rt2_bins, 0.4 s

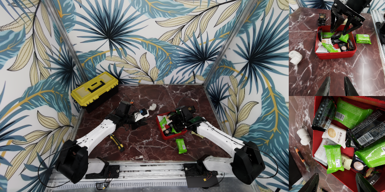R 276 -149 107, 44 29 -85, -71 -47 -52, 60. L 251 42 173, 12 -83 -55, -99 -16 2, 22. Camera -109 70 895, 62 -3 -78, -2 -100 2

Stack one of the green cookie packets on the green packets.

0 126 134 122 128 121 132 75 128 128 128 128 128 128 189
